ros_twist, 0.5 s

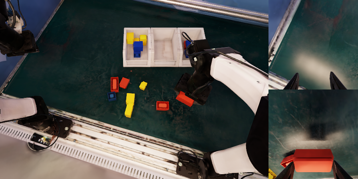R 232 -187 72, -2 6 -100, -26 -96 -5, 63. L 215 428 151, 30 16 -94, 49 -87 1, 52. Camera -87 -78 699, 42 13 -90, 28 -96 -1

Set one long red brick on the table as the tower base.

right_twist: {linear: {x: -0.004, y: -0.082, z: -0.005}, angular: {x: -0.04, y: 0.03, z: -0.57}}
right_gripper: {position: 0.052}
left_twist: {linear: {x: 0.000, y: 0.000, z: 0.000}, angular: {x: 0.00, y: 0.00, z: 0.00}}
left_gripper: {position: 0.052}
